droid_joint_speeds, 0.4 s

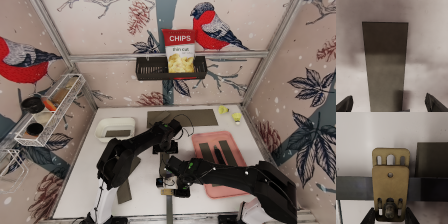R joints 60 93 55 -41 -12 -29, 131 -20 42, -9 27 -96, 100 -1 -9, 33. L joints -41 123 99 -61 -3 -41, 330 29 50, 10 0 -100, 1 -100 0, 82. Camera -62 18 811, 68 -1 -73, -2 -100 -1

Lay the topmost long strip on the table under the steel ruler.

[0.00, 0.09, -0.08, 0.18, 0.00, -0.01, 0.79, 0.00, 0.00, 0.04, -0.04, 0.00, 0.00, 0.06]
